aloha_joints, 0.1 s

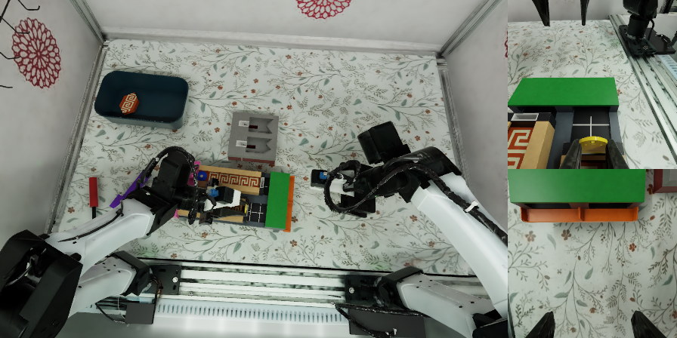R joints 22 78 59 -64 -18 -62, 210 -163 132, 3 33 -94, 100 -7 0, 67. L joints -25 77 22 8 59 44, 171 64 103, -6 -92 -38, -100 7 -1, 21. Camera 25 37 800, 34 0 -94, 5 -100 2
[-0.442, 1.349, 0.388, 0.132, 1.025, 0.761, 0.22, 0.383, 1.355, 1.030, -1.125, -0.314, -1.074, 0.72]

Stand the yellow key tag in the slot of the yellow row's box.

[-0.442, 1.349, 0.388, 0.132, 1.023, 0.761, 0.10, 0.383, 1.355, 1.030, -1.125, -0.314, -1.074, 0.71]
